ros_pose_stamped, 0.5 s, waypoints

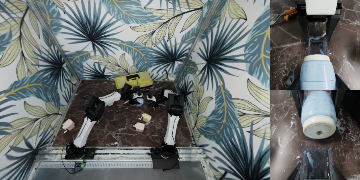R 418 -223 29, 2 80 -60, 100 -1 1, 49. L 423 -127 64, 0 -79 -61, -100 0 -1, 55. Camera -99 -65 896, 62 -2 -79, -1 -100 2
right_pose: {position: {x: 0.4178, y: -0.2232, z: 0.0290}, orientation: {x: -0.636, y: -0.629, z: -0.321, w: 0.311}}
right_gripper: {position: 0.0488}
left_pose: {position: {x: 0.4228, y: -0.1270, z: 0.0645}, orientation: {x: 0.632, y: -0.636, z: 0.314, w: 0.311}}
left_gripper: {position: 0.0552}

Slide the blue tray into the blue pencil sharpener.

right_pose: {position: {x: 0.4238, y: -0.1993, z: 0.0282}, orientation: {x: -0.635, y: -0.631, z: -0.317, w: 0.313}}
right_gripper: {position: 0.0415}
left_pose: {position: {x: 0.4221, y: -0.1260, z: 0.0627}, orientation: {x: 0.638, y: -0.636, z: 0.307, w: 0.308}}
left_gripper: {position: 0.0488}
